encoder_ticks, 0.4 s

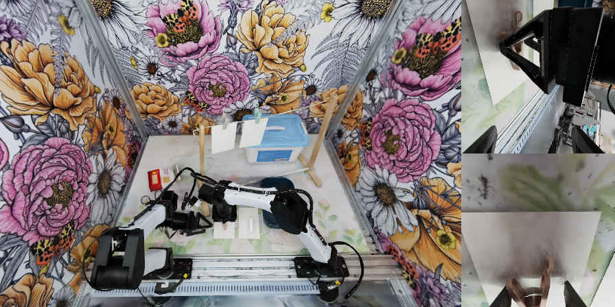R joints 63 129 102 -65 -2 63, 188 74 19, -3 -2 -100, 0 -100 2, 45. L joints -2 70 25 -49 62 3, 131 152 81, -7 -88 -47, -2 -47 88, 68. Camera -156 55 882, 65 -1 -76, -1 -100 0
2761,3520,3210,1310,2030,2761,45,2031,2849,2337,1492,2750,2086,68

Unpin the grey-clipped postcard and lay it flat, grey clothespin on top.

2728,3361,3144,1382,2043,2637,46,1993,2688,2449,1334,2672,2117,69
